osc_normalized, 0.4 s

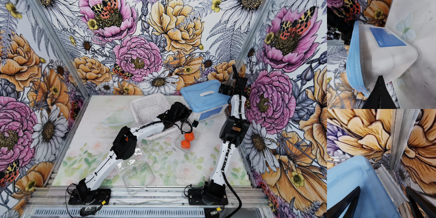R 642 -530 185, 83 -10 -54, -19 -98 -12, 94. L 471 -253 140, 60 -72 -36, -23 27 -93, 0. Camera -123 -68 867, 64 -1 -76, 0 -100 1

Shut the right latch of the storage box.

[-0.030, 0.070, 0.030, -0.001, -0.003, -0.002, -1.00, 0.000, 0.000, 0.000, 0.000, 0.000, 0.000, 1.00]
